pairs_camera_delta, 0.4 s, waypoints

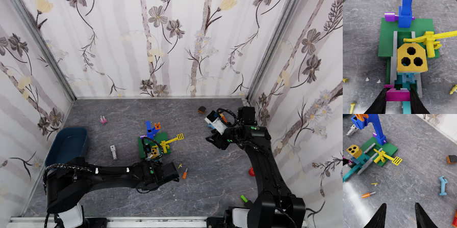R 173 94 809, -54 10 84, 64 -60 48, 38. L -92 238 869, -12 -7 99, 98 -20 11, 29. Camera 903, 0 -64 -77

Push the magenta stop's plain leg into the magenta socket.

R: position x=-1 y=-1 z=-1 rotation rx=+0.0 ry=+0.4 rz=+0.1 grip=+1 | L: position x=-11 y=+5 z=+1 rotation rx=+0.9 ry=-1.9 rz=+1.2 grip=-29
